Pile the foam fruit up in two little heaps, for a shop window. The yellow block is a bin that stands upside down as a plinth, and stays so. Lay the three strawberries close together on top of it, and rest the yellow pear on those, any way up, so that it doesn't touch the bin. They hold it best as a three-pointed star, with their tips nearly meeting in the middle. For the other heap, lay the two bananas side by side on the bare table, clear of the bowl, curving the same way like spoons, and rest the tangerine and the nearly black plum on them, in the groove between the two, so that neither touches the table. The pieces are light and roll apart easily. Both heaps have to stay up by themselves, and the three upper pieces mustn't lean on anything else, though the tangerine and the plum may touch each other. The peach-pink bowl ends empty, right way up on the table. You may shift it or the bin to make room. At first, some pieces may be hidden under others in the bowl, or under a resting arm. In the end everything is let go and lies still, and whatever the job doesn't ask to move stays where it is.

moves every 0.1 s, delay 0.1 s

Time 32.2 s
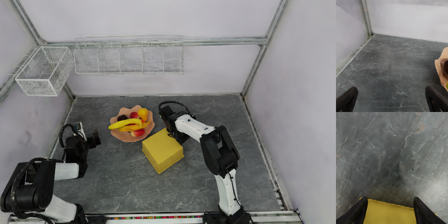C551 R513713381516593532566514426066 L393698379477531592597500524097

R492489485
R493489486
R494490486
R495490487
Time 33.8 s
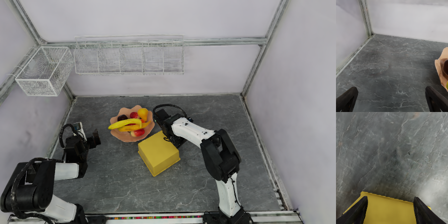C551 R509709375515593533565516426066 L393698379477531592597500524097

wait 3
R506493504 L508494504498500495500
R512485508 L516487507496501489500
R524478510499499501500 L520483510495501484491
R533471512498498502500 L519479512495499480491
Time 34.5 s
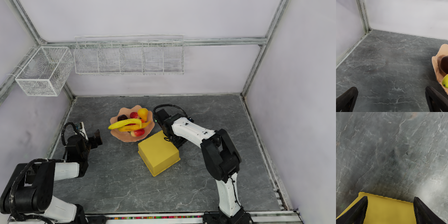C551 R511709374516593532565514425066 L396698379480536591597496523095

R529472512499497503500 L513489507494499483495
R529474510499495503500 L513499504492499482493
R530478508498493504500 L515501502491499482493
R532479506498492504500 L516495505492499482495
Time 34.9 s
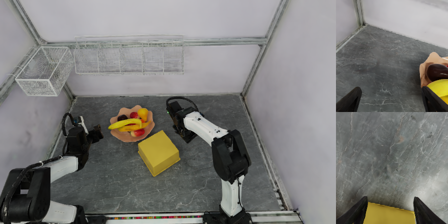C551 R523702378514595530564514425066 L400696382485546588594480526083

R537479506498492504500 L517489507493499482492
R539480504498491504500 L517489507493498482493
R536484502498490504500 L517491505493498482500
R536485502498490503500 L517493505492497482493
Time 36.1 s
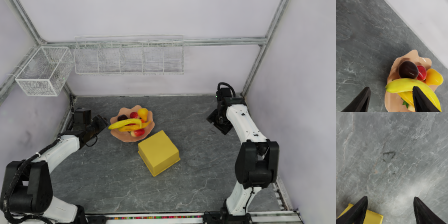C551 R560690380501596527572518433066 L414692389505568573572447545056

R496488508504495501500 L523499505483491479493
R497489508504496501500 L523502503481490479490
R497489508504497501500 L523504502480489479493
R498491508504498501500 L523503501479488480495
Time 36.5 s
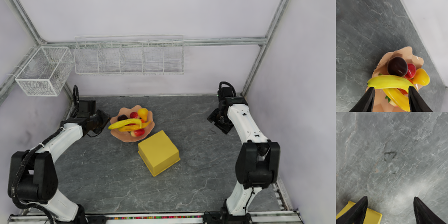C551 R559688380499596528573519435066 L420690393513575565558442557046

R499495505503499500500 L523503499478487481500
R500497504 L522503499478486482500
R500498503 L522504498477486483500
R500498503 L521505497476485484500
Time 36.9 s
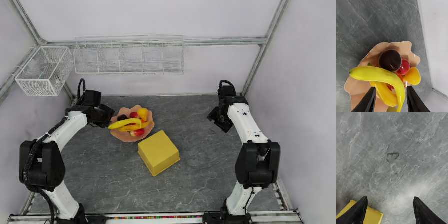C551 R559687381499596529574521436066 L426690396519583553540444573043

R500498502 L521505497476485484500
L521506496475485485500
L521507494475485486500
L515506491480488490500
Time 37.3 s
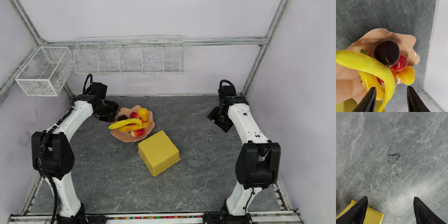C551 R559687382499595531574522437066 L433690400526588540521454586043

L514507489480489492500
L512507489481489493500
L512505494483490494500
L509507492485492495500
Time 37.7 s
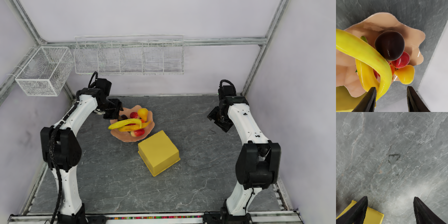C551 R559686382499595531574522437066 L437691400529591531508466594043

L508508490485493496500
L507508491486493496500
L508508492486493496500
L509510492485492496500
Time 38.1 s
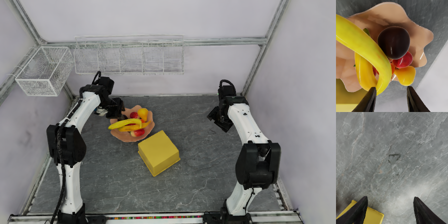C551 R558686382499595531574522437066 L439692401531592524500474597043

L508509491487494496500
L505507490489496497500
L503505489491497498500
L502502491494498499500
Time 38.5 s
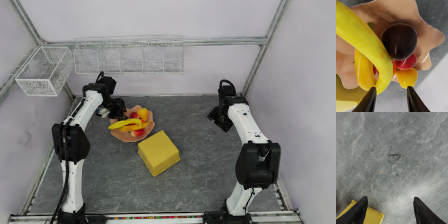C551 R558686382499595531574522437066 L441694401533593518494483598043

L501502492495499500500
L501503492495499500500
L501502494496500500500
L502502496
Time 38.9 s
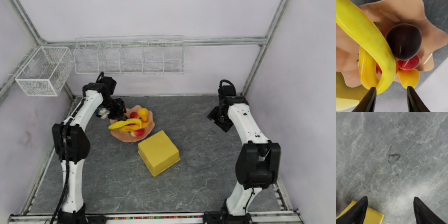C551 R559686382499595531574522437066 L441694400533593516493485599043

L502502498
hold
hold
hold
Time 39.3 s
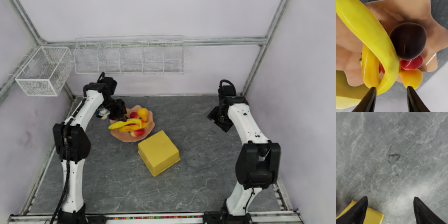C551 R559686382499595531574521437066 L441694399533593514493487599043

hold
L503503502500499506500
L507507503500498513500
L510516504500497515500
L509524503499497515500
L501528503499497511500
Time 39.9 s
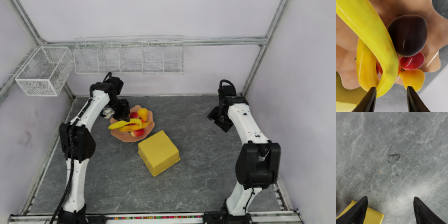C551 R559686382499595531574521437066 L446697399526596514495487599043

L496529507500497508500
L493523508502497505500
L493519508502497504500
L494513507502498503500
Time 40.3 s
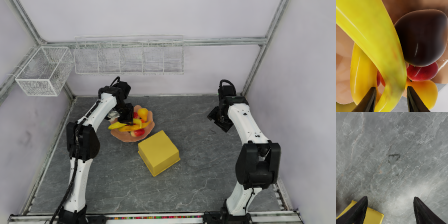C551 R559686382499595531574521437066 L448704399520597512495489599043

L495507506502498502500
L494506504501499502495
L494506502501499503495
L494506502501499503492
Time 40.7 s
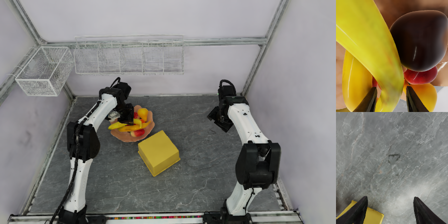C551 R559686382499595531574521437066 L448705400520597514494487599039

L494506502500499503492
L495503502501499502492
L497501502501499501492
L498500501501499501492
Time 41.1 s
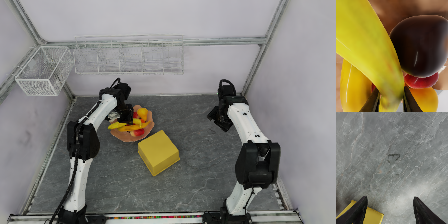C551 R559686382499595531574521437066 L447707401518597514494487599028

L498499501500500500492
L498498500500500500492
L499498500500500500492
L499498500500500500495
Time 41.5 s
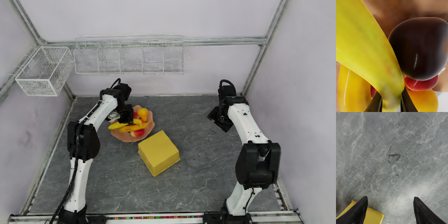C551 R559686382499595531574521437066 L447707401517597514494487599023

L499498500500500500495
L499491499500500500506
L498484499
L498470498
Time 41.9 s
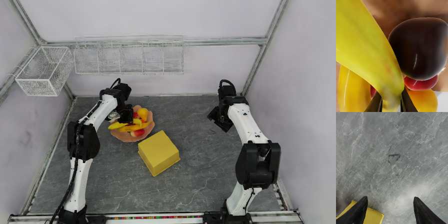C551 R559686382499595531574521437066 L447707401517597515494486599023

L497462497
L498474494
L498490491496501501500
L498505489494501501500
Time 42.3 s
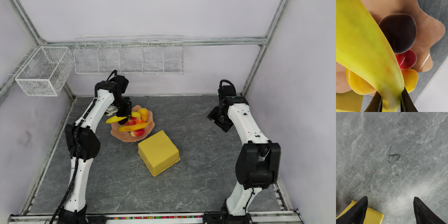C551 R559686382499595531574521437066 L447694402518596519493482598023

L499507492495501501500
L500504496
L501503498
L501502499
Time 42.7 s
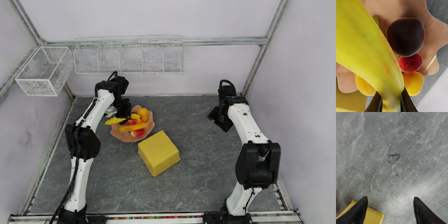C551 R559686382499595531574521437066 L446696400517597515493486599023

hold
hold
hold
L501499501
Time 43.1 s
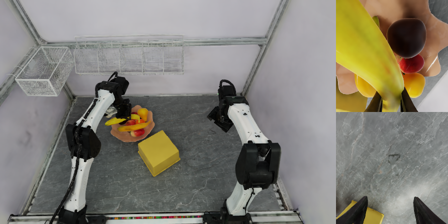C551 R559686382499595531574521437066 L446697400517597514493486599023

hold
hold
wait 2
L490498489500507500500
L479497479500515501500
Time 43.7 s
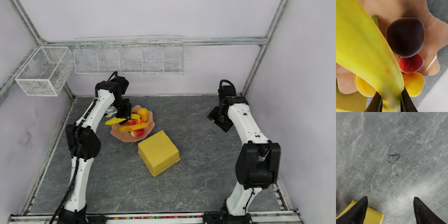C551 R559686382499595531574521437066 L446697400517597514495486599023

L478494478501515502500
L476482482507518500500
L477478483511521499500
L481482483510519499500
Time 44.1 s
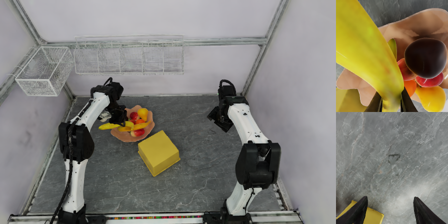C551 R559686382499595531574521437066 L437701391516598505511493599023

L478487482509520499500
L476492482509522498500
L479494482508520499500
L477494481509521498500
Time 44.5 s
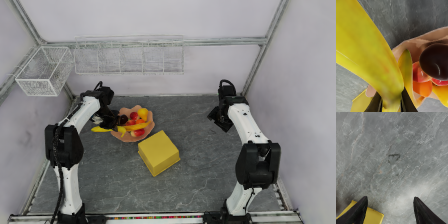C551 R559686382499595531574521437066 L428702382519598503529492596023

L477494480510523498500
L481493482510521498500
L478494481510521498500
L477496481511523498500
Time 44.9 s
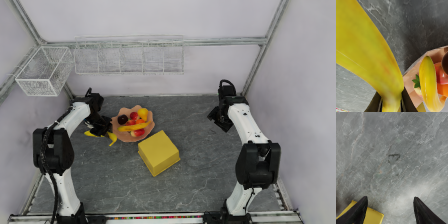C551 R559686382499595531574521437066 L421704375521598502545488588023

L480497482510521498500
L477498480510522498500
L477500480511523498500
L480499481510521498500
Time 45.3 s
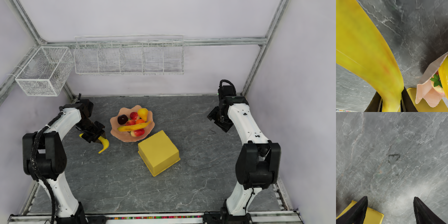C551 R559686382499595531574521437066 L413707369524597501559484579023

L479501480511521498500
L478503480512523498500
L481503481511521498500
L482506484512521499500
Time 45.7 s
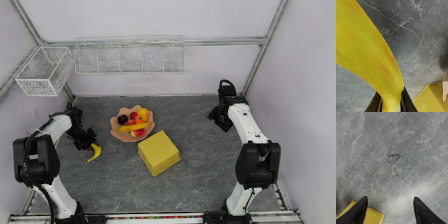C551 R559686382499595531574521437066 L405711361528596500571479567023

L485507488512520499500
L488508488512519498500
L490505492511516499500
L495504498510511499500
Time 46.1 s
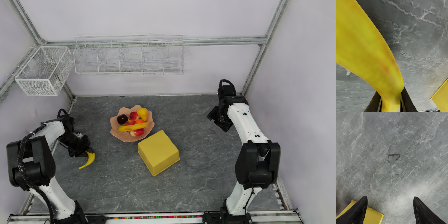C551 R559686382499595531574521437066 L399716354531595500581474552023

L500504503509507500500
L502501504507504500500
L502502503506502500500
L502503503505501500500
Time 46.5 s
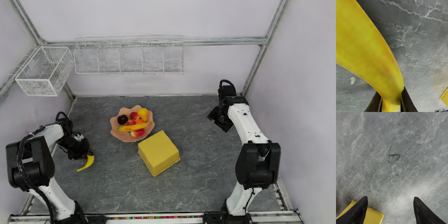C551 R559686382499595531574521437066 L398718355531595502584472546023

L502506501504501500500
L502504501503501499500
L502505501503501499500
L502507501
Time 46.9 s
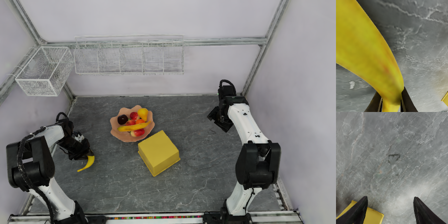C551 R559686382499595531574521437066 L398719355530595504585471545023

L502508500
L503507499
L503504499
L503502499
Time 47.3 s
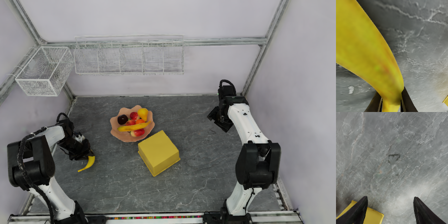C551 R559686382499595531574521437066 L398721355530595504585471544023

L503502498
L503502498
L502500499
L501498501
